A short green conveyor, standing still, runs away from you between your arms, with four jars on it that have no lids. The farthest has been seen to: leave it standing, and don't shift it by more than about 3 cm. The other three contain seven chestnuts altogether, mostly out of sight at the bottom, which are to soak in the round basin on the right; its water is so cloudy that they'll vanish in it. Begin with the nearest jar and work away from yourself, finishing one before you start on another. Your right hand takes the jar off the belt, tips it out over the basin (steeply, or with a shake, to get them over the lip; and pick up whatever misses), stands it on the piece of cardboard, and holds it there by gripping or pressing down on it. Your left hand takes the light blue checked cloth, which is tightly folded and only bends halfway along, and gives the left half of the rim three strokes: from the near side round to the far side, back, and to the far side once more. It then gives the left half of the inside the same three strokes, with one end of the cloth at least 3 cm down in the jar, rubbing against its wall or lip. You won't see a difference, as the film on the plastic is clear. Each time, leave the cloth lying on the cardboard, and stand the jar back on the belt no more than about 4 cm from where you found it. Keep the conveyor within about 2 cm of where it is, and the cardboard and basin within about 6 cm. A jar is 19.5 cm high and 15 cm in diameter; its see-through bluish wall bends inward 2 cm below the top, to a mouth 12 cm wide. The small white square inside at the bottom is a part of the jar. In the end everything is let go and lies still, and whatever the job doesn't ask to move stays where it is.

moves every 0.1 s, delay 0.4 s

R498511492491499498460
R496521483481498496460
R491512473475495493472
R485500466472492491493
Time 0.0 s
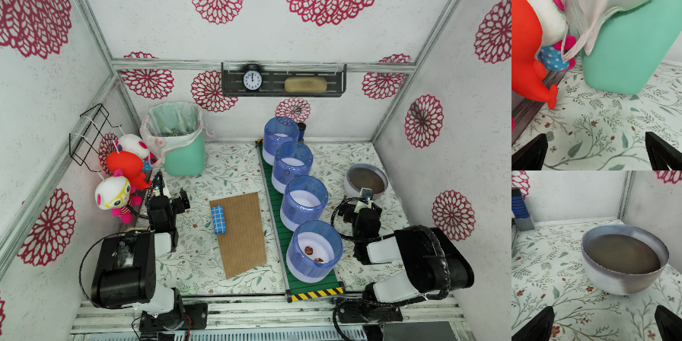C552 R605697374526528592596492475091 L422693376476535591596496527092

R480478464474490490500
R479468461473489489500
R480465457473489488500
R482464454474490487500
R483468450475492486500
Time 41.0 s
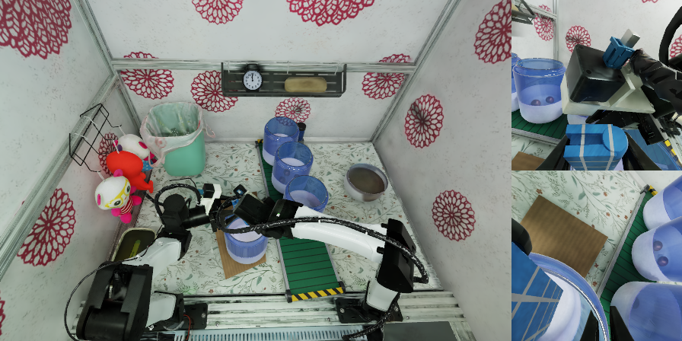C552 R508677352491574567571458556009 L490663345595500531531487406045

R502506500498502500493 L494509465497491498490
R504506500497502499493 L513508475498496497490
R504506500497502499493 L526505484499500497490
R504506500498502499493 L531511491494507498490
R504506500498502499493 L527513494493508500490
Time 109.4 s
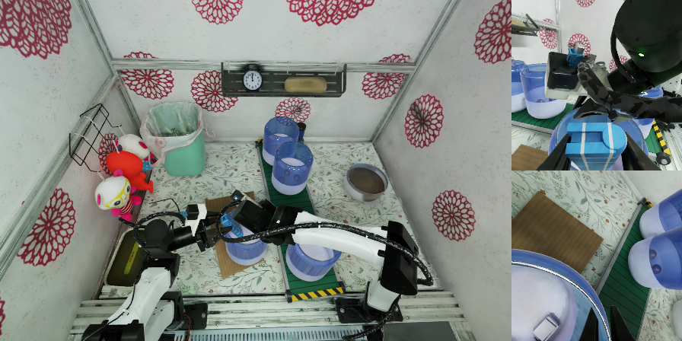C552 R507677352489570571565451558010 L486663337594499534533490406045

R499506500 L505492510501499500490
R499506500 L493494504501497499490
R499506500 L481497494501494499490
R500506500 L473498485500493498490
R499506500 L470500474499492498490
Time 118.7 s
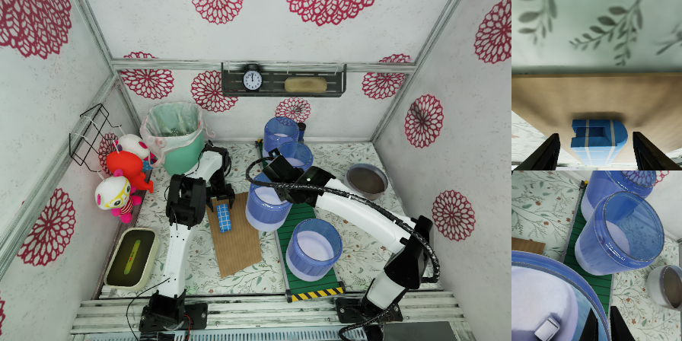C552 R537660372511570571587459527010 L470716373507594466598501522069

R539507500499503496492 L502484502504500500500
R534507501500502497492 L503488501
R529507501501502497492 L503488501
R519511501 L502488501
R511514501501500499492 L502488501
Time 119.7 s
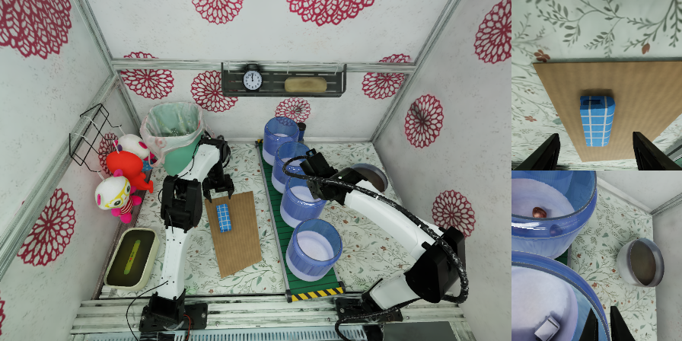C552 R565669375528571565587452515010 L469706377506597478597499523069

R501503497
R501502497 L500502499
R501501497 L500502499
R501502497 L500502499
R501502497
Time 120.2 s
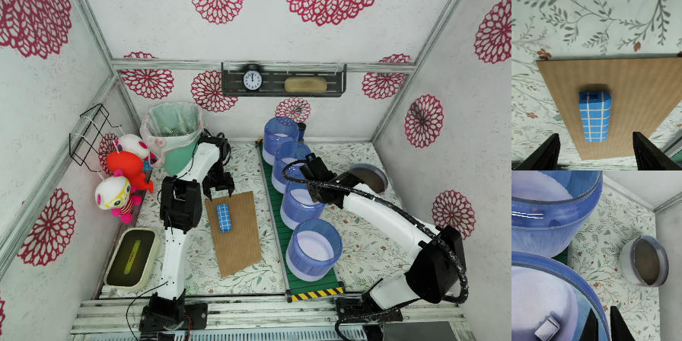C552 R565672374528571565587452515010 L470704377506598479597498522069

R501501497
hold
hold
hold
hold
hold
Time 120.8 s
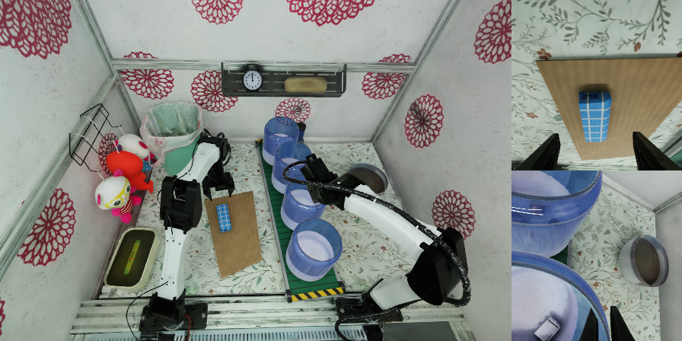C552 R566672374527570565587452515010 L470704377506598479597499522069

hold
R499501500500500500537
R499501500500500500537
R500501500499500500526
R501504499
R501504498
R501504498
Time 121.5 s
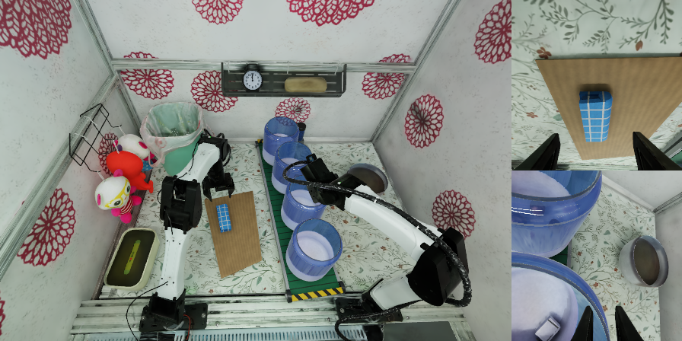C552 R566671374527570567587453515045 L470704377506597479597499522069

R502503494497501498500
R502502490496502497500
R500495486496502497500
R498486483496501498500
R492476488498499499500
R490470493499498499500
R488468512500497500500
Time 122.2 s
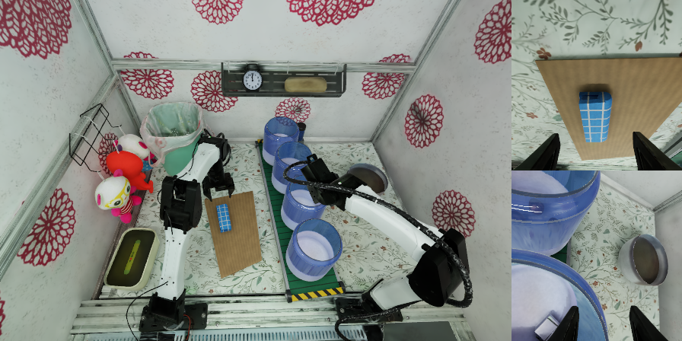C552 R566671372528571564586452515045 L470704377506598479597499522069

R486470527499496501500
R486482547498496501500
R487493558497495500500
R488504564496495500500
R486510565497494500500
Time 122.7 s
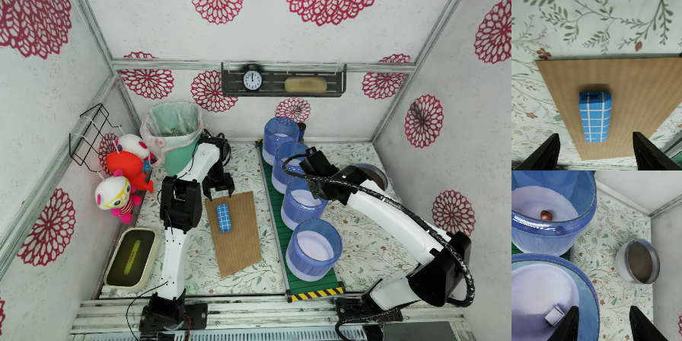C552 R561658374524570567587454516045 L470704377506598479597499522069

R486514559498495501500
R487516553499496501500
R490514540499497501500
R492511530
R495508517
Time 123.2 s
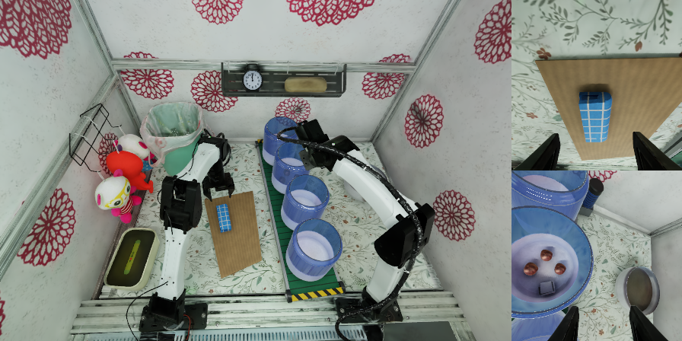C552 R557657401523571567587455518045 L470704377506598479597499522069

R496506510
R497505506
R496505506
R497505506
R497506505
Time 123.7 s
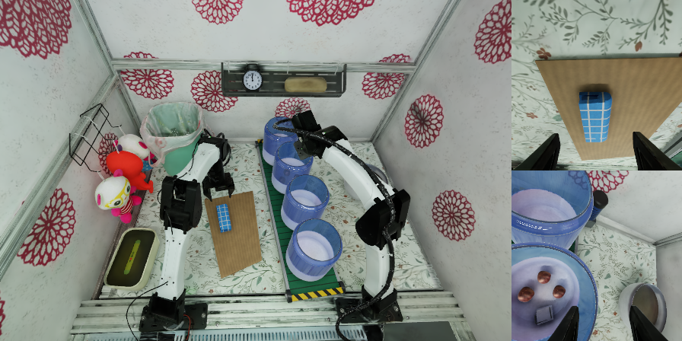C552 R556659409522571567587455519045 L470704377506598479597499522069

R498507504
R498505503
R498502502
R499499502
R499497501
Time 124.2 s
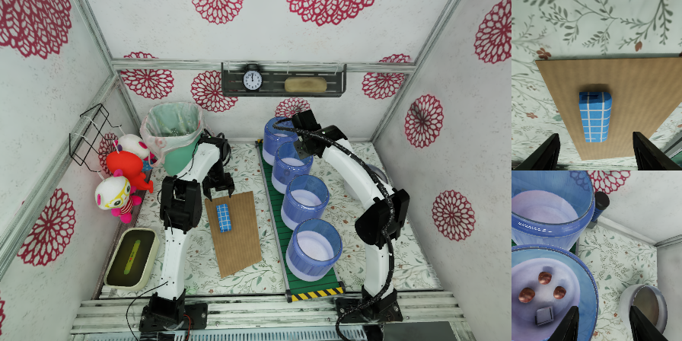C552 R555660410521571567587455520045 L470704377506598479597499522069

R500498501
hold
hold
hold
hold
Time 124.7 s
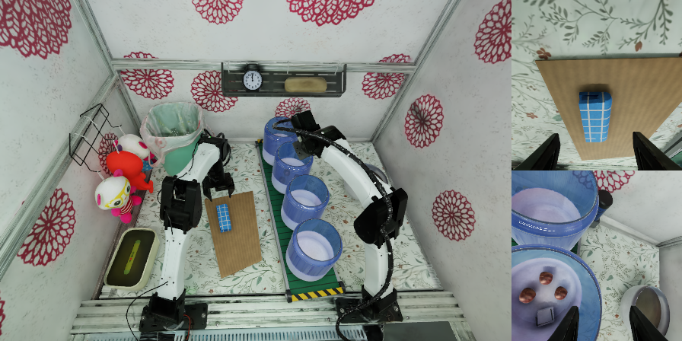C552 R555661410521572567587456521045 L470704377506598479597499522069

R500502502502500501500
R499504505503500501500
R501512506
R503515507
R505518508
R506517509
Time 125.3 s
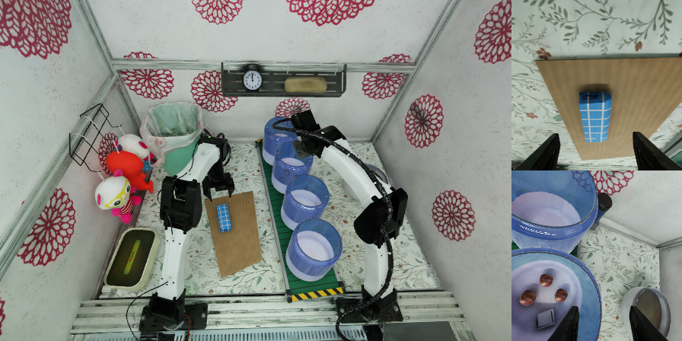C552 R554662412520571568588456520045 L470704377506598479597499522069

R506516509501499501500
R506515509500499500500
R505512506
R503513503498500500500
R501514500
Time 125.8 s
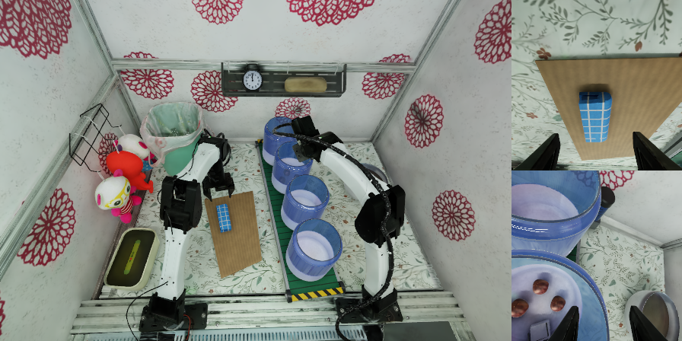C552 R557669414521571568588456519045 L470704377506598479597499522069

R500512499
R500509499
R500508498
R500507498
R500507498
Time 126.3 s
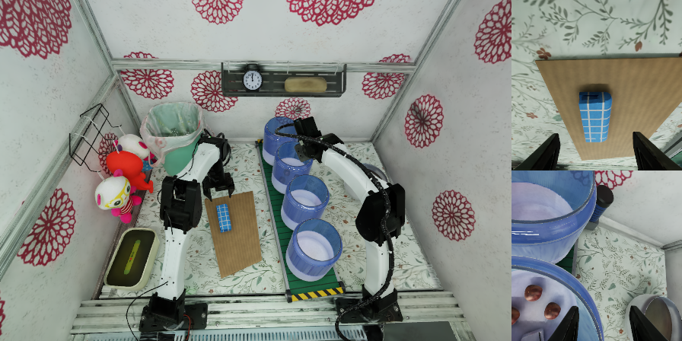C552 R558671416520570568588456519045 L470704377506598479597499522069

R500507498
R500507498
R500505498
R500504498
R500503498
R500502498
R500502499
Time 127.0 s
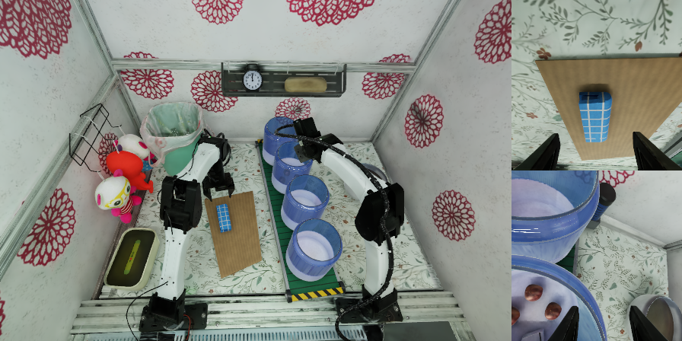C552 R558672416520571568588456520045 L470704377506598479597499522069

hold
hold
R500500499500500500460
R500500499500500500460
R500500499500500500476
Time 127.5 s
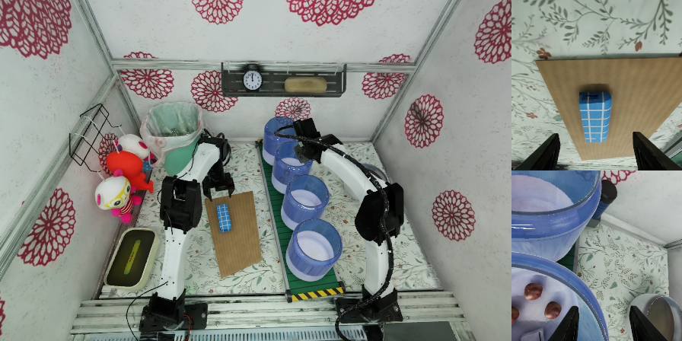C552 R558673416520571567588456520045 L470704377506598479597499522069

R499499500500500501488
R498499500500499501488
R498499500500499501488
R500497497499500500490
R502494494498500499490
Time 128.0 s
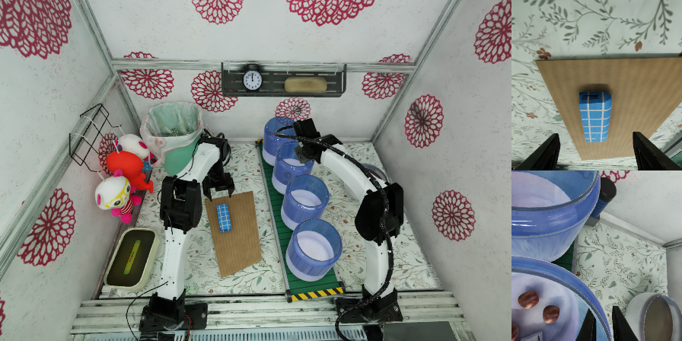C552 R559673416521571567587455520013 L470704377506598479597499522069

R503486491497500499490
R504477489497500498490
R503467489
R502459494501500500490
R500458498504500501490
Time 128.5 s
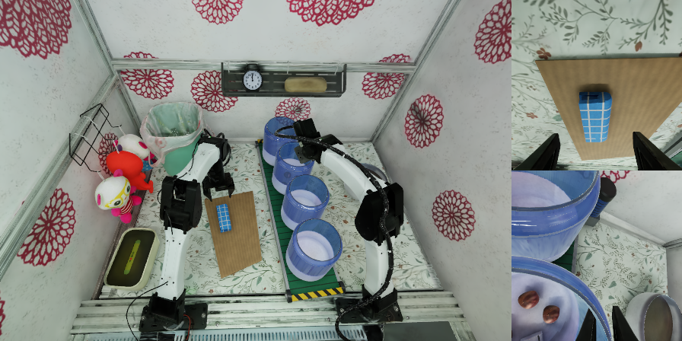C552 R559673416521572566587455520013 L470704377506598479597499522069

R499461501506500502490
R499471502506500501490
R499478503505500501490
R499482504505500501490
R499482504505500501490
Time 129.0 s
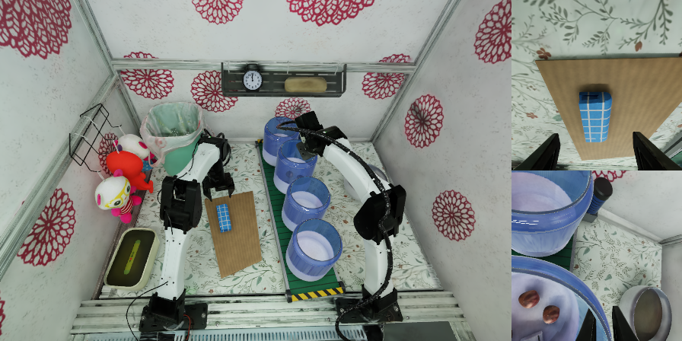C552 R559664413522574564587456522013 L470704377506598479597499522069

R499482504505500501490
R499481504505500501490
R499482503505500501490
R499486503505500501490
R500492502503500500490
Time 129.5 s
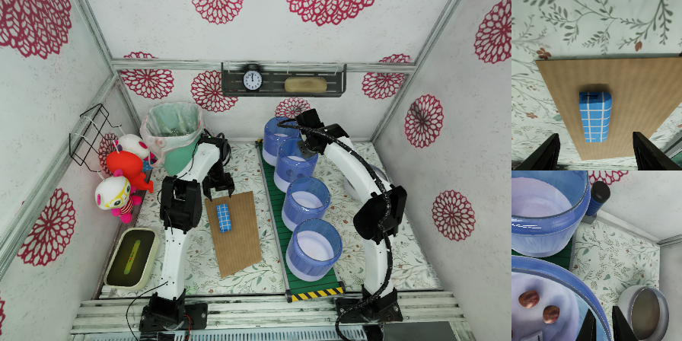C552 R559663413521574564587456522013 L470704377506598479597499522069

R500493502503500500490
R500493502503501500490
R500493502503501500490
R500494502
R500494502
R499495501
R499496500
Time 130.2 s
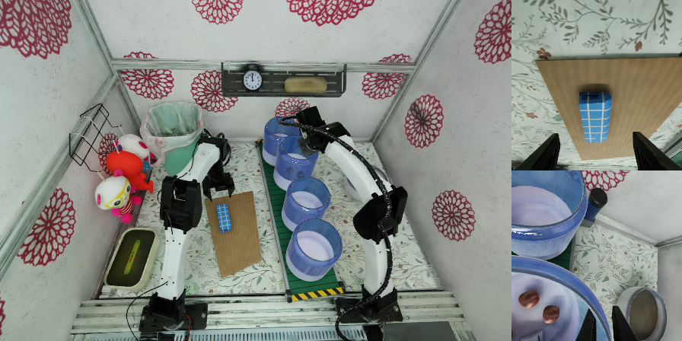C552 R559661414521573565587456521013 L470704377506598479597499522069

R499496499
R499497499
R499497499
R500497499
R500498499
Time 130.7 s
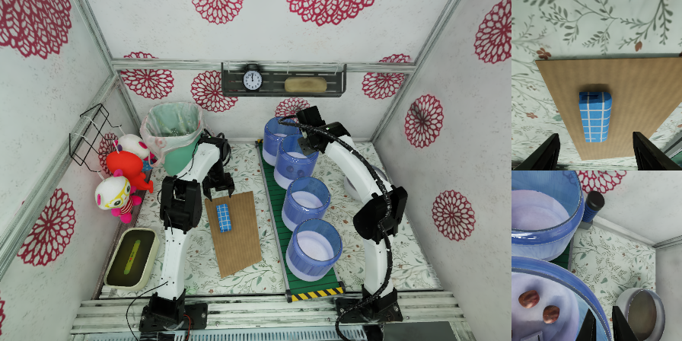C552 R559660414522572566587455520013 L470704377506598479597499522069

R500498499
R500498499
R500498499
R500498499
R500498499
R500498499
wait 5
R508503498499504500490
R517504497498508501490
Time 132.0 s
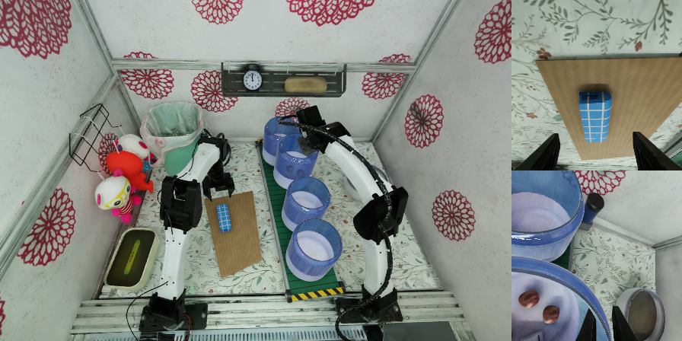C552 R559659414521571567587455519013 L470704377506598479597499522069

R535508494496515501490
R551511490494522501490
R569515486491529502490
R580518483489534503490
R578521479487536507490
R573529476484537510490
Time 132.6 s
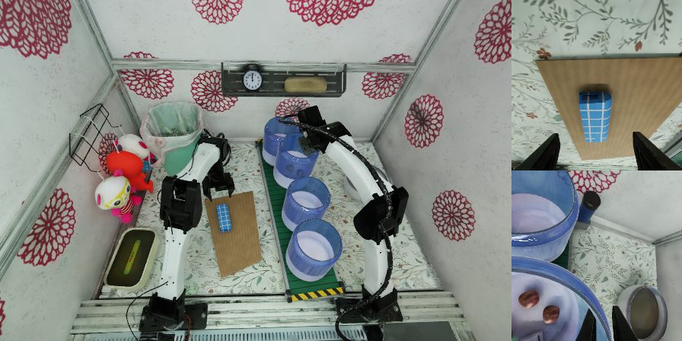C552 R566661413527573563591459509013 L470704377506598479597499522069

R560541473481535515490
R550551470479534521490
R536554468479531526490
R525550468482530531490
R513546472485528534490
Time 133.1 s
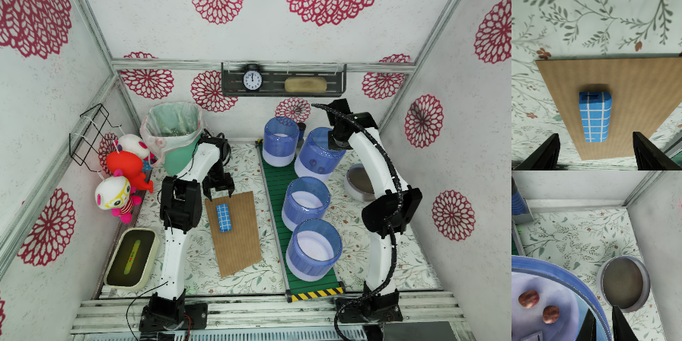C552 R595660408541580544590471469013 L470704377506598479597499522069

R505544475487527536490
R496543481488525538490
R491544485489525540490
R485541492492524542491
R481538500495523542491
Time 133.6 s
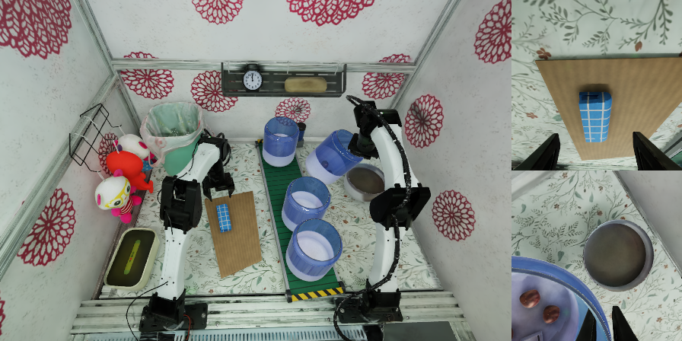C552 R608669401523594525579497438012 L470704377506598479597499522069

R479528510503522542491
R478518519509521542491
R477507522515520541491
R478497526520518540491
R477493523522513539491
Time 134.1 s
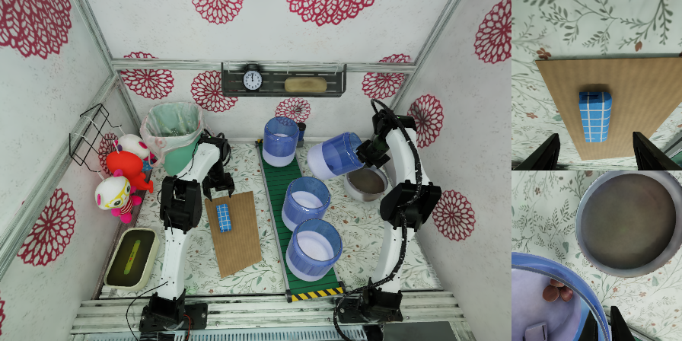C552 R607682400489598519551522417010 L470704377506598479597499522069

R478492521523508538491
R481494515522502536491
R484495509521498535491
R488495505519495532491
R490492502518494530491
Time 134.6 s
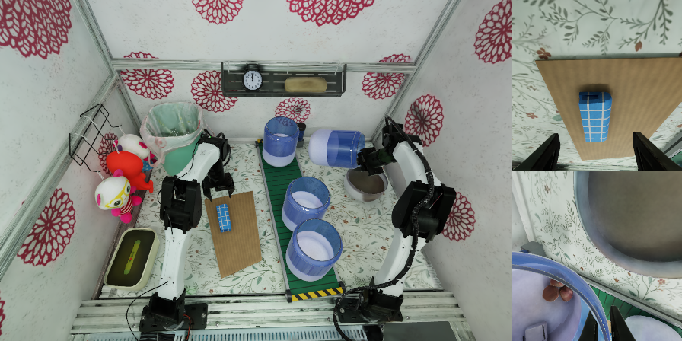C552 R603686403465584540519548414010 L470704377506598479597499522069

R490489500516494526491
R490487498514493523491
R490484497512493519491
R491483497510493516491
R491483496509493515491
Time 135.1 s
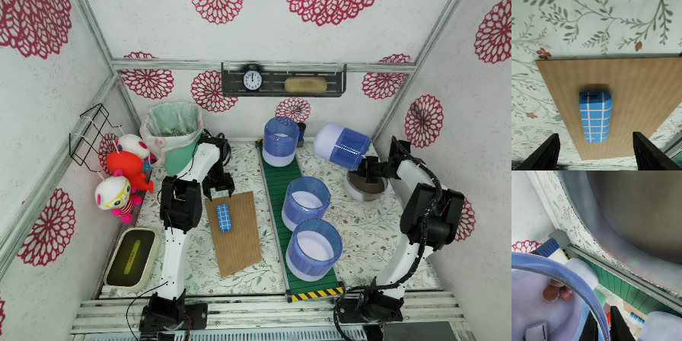C552 R602691404444562555495563423010 L470704377506598479597499522069

R492484495509494514491
R492485494509494514491
R493486494509494514491
R493485495509493514491
R494485495509493514491
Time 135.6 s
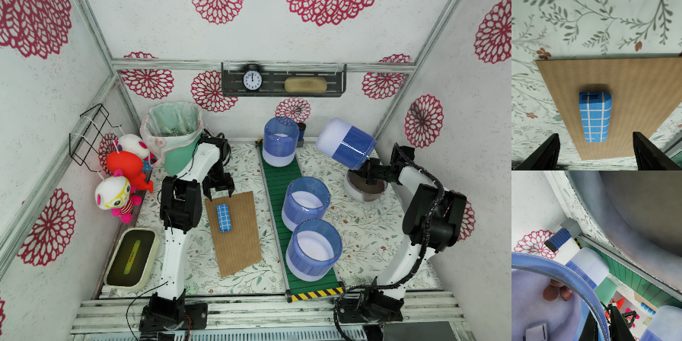C552 R601688405438551559488568428010 L470704377506598479597499522069

R494486494509493514491
R494487493508493513491
R494488492508493512491
R494488492508493511491
R494491491506493509491
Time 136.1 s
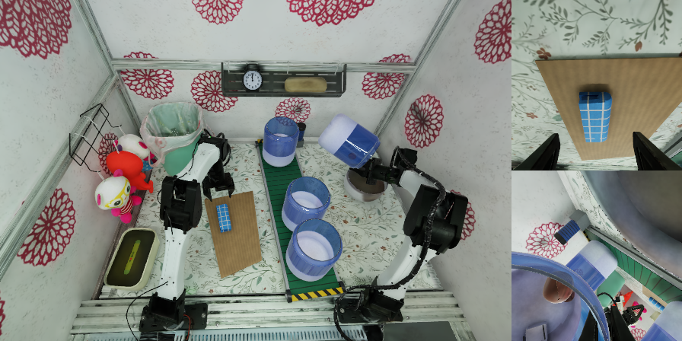C552 R601686405434542562481571432010 L470704377506598479597499522069

R495493490505493508491
R496494491505493507491
R496495491504493506491
R495495491504493506491
R495495491504493506491
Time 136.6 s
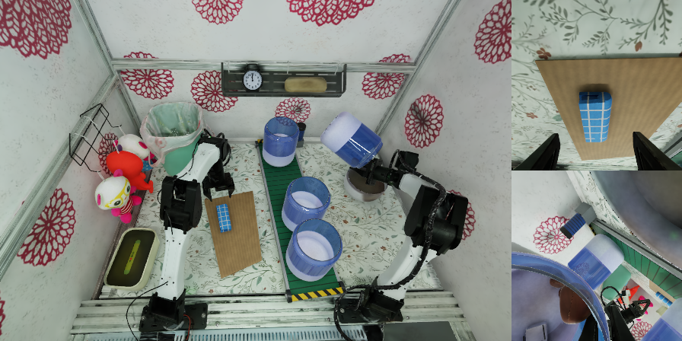C552 R601685405432537563478571434010 L470704377506598479597499522069

R495496491504493506491
R495496492504494505491
R495497493503495504491
R495497495503496503491
R496497497502497501491
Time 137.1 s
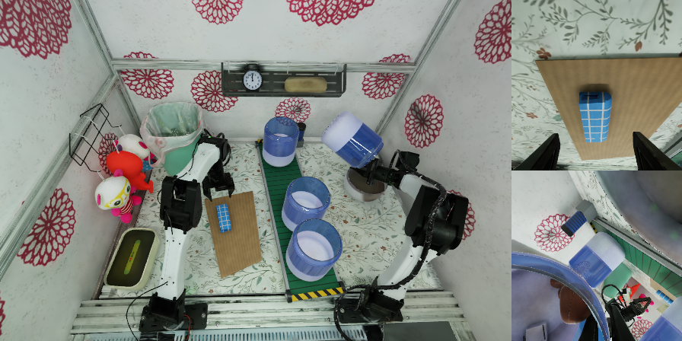C552 R601684404430534562477571434010 L470704377506598479597499522069

R498498499
hold
hold
hold
hold
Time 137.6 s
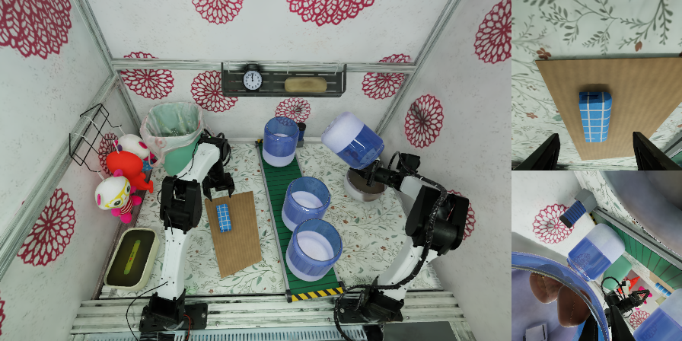C552 R599683403426530560477573435010 L470704377506598479597499522069

R504483499506498508491
R507465498512496516491
R510466492512495520491
R510472487510495520491
R520481479505501512491
R531488473501507506491
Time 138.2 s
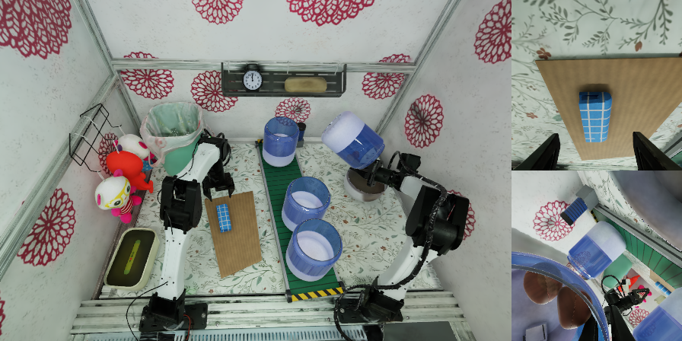C552 R600681403424524561474574438010 L470704377506598479597499522069

R512498492499504502491
R487504513499499500491
R494503506498501500491
R518499490498507500491
R512506501498506501491
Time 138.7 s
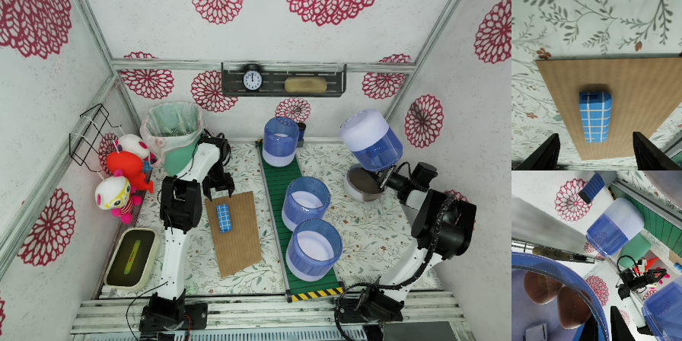C552 R610674395424507564460573445010 L470704377506598479597499522069

R490513519497500500491
R476515525497496500491
R479516522497497500491
R497515514496503501491
R508514511496506500491
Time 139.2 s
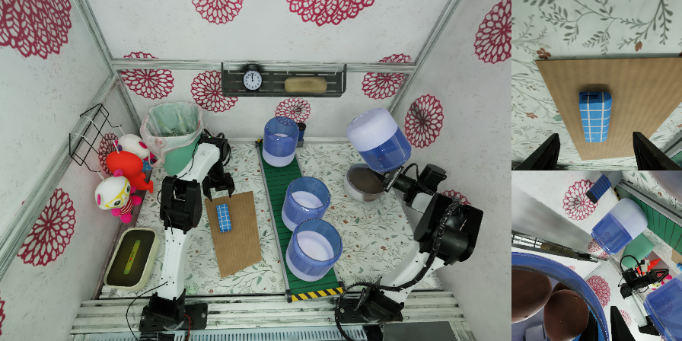C552 R609672394423506564461574446010 L470704377506598479597499522069

R509514511496506501491
R509515510495506501491
R508514510496505501491
R506509507497504500491
R503503505
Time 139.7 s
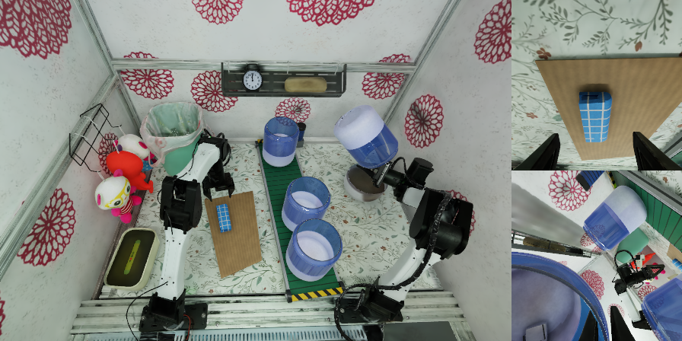C552 R601672398418506557466575443010 L470704377506598479597499522069

R501498502
hold
hold
hold
hold
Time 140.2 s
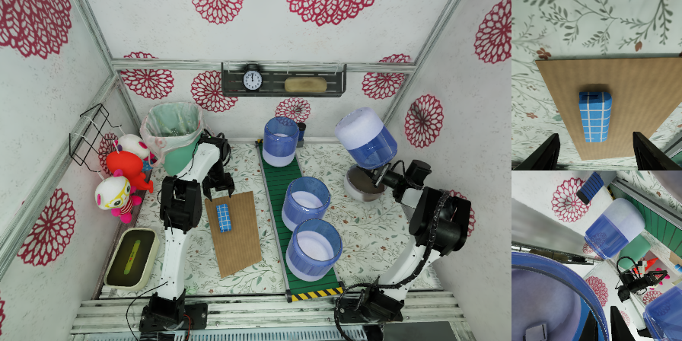C552 R603676400421508561462573442010 L470704377506598479597499522069

hold
hold
hold
hold
hold
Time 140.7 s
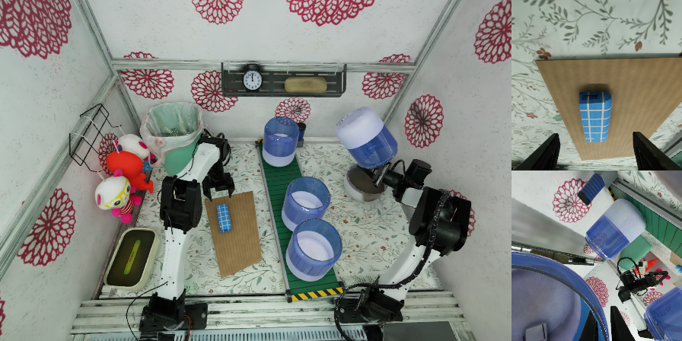C552 R603676400421508561462572442010 L470704377506598479597499522069

R499498499
R493501497502499496491
R488504494503498493491
R475500488506496485491
R462493484510493478491
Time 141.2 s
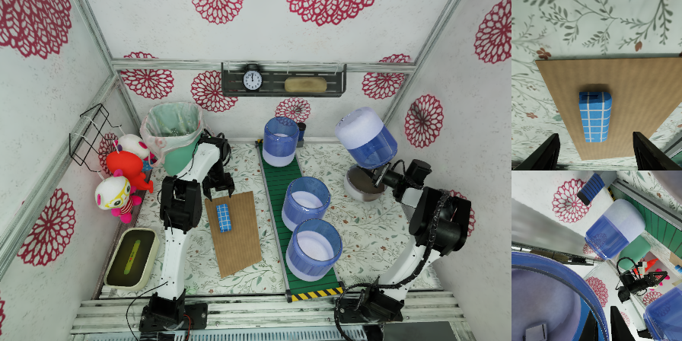C552 R603676400421508561463572442010 L470704377506598479597499522069

R447483479514489471491
R441479476517486467491
R442480475517486466491
R445484474515486465491
R449487474513487465491
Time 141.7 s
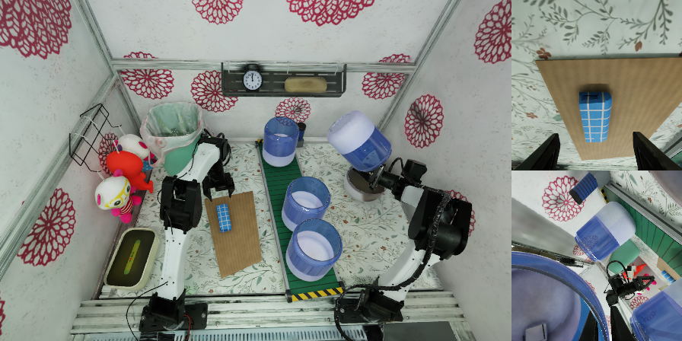C552 R592674396420519556484584448010 L470704377506598479597499522069

R452488475513487465491
R454489474512487465491
R456489474512488465491
R458491474512488464491
R461491474513489464491
